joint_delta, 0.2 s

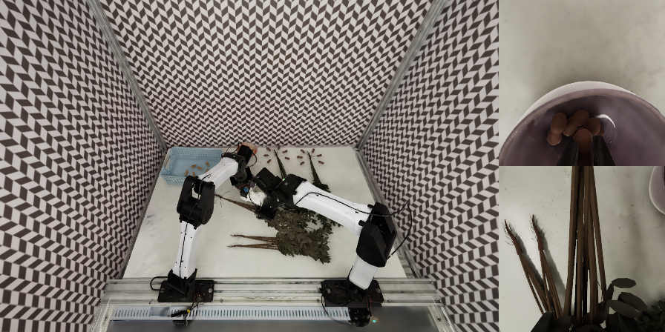R joints 50 103 88 -56 -6 -17, 252 24 148, 13 32 -94, 93 -37 0, 50. L joints -25 128 105 -51 -1 -41, 455 102 51, 24 -10 -97, 26 -95 16, 13. Camera -115 55 888, 63 2 -78, 0 -100 -2

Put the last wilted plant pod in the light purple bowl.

R500500500500500500497 L501500500502508499496
